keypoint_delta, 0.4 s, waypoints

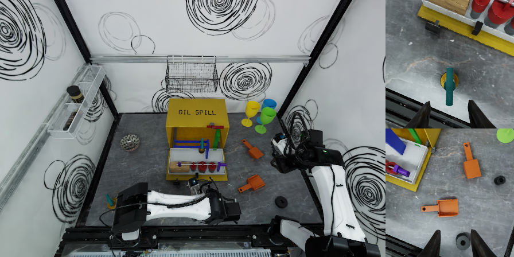R 372 670 368, -17 88 43, 93 0 36, 39. L 29 778 231, -20 87 45, 92 0 40, 47. Camera 901, 1 77 64, 100 -1 0

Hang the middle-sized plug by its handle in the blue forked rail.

R500500500496500498504500502 L496531512505498500512501507
